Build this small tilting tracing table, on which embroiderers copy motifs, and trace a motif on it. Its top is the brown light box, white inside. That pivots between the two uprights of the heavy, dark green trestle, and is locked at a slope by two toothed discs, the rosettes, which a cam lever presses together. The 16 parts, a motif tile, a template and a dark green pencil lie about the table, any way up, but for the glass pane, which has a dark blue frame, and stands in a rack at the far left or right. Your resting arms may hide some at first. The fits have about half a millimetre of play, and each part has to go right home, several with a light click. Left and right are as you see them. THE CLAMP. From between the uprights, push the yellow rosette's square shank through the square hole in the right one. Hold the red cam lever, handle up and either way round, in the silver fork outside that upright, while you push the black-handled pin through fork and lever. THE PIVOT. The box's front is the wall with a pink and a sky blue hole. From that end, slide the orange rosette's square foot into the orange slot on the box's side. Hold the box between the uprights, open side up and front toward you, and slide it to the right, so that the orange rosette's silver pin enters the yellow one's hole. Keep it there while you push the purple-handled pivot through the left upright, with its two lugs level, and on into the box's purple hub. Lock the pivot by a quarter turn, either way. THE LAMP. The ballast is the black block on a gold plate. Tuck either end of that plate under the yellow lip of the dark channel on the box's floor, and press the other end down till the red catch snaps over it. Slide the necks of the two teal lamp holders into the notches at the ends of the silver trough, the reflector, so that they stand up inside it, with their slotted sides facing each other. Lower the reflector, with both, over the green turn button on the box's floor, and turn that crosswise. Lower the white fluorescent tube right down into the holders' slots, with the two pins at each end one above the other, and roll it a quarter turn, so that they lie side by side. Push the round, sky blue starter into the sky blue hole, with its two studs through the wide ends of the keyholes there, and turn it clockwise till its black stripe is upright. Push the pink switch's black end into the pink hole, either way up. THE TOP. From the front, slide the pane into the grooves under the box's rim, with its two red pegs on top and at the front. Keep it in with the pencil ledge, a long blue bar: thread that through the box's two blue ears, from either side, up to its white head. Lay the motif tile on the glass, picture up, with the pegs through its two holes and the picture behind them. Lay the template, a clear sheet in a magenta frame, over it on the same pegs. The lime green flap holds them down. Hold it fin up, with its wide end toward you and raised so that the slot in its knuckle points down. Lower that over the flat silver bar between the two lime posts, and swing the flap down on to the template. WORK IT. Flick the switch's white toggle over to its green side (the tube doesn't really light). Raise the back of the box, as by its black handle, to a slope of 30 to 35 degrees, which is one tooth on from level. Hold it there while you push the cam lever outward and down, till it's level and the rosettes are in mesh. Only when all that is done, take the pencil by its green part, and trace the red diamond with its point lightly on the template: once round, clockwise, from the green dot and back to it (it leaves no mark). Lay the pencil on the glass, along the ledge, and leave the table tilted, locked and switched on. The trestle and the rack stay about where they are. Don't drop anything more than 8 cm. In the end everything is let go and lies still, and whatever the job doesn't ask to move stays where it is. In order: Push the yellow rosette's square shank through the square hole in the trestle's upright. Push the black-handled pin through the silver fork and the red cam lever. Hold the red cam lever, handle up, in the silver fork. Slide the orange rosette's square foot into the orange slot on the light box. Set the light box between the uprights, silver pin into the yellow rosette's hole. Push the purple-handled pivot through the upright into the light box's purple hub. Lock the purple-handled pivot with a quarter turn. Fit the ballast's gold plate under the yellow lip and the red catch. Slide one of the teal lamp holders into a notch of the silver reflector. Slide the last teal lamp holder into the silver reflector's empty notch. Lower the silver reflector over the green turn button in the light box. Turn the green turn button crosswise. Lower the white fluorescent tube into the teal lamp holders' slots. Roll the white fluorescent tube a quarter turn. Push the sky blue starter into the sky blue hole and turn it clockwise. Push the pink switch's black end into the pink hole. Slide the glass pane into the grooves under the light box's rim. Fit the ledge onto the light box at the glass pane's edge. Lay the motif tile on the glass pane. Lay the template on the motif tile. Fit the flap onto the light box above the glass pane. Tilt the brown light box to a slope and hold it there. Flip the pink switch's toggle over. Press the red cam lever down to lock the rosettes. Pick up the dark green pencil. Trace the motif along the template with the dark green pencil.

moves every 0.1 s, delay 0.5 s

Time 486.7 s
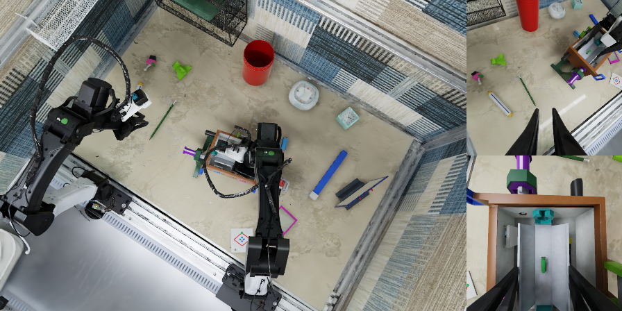C580 R501773296455588518535499594068 L433740319557580519547487413019

hold
R500501500500500499514
R500501500500500499511
R500501500500500499510
R498498501
R497497500
R497497500
R497497501
